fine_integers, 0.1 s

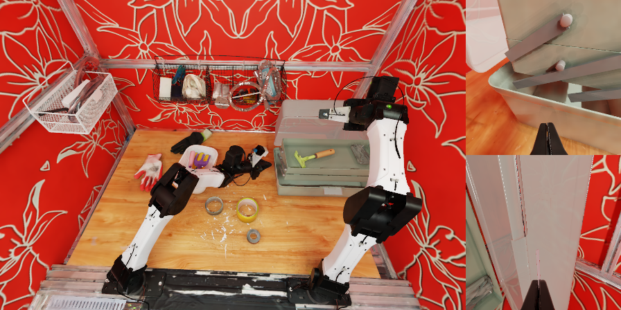R 502 -411 330, 79 -2 -61, 61 -2 79, 0. L 453 -167 87, 30 -93 -21, -95 -31 1, 0. Camera -98 -34 794, 65 3 -76, 4 -100 -1
50202,-41110,32982,16962,16506,8065,0,45341,-16726,8705,16242,-11651,12971,0

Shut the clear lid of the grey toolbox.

51555,-40866,33730,16445,16418,8622,0,45400,-16926,7760,16428,-11592,12840,0
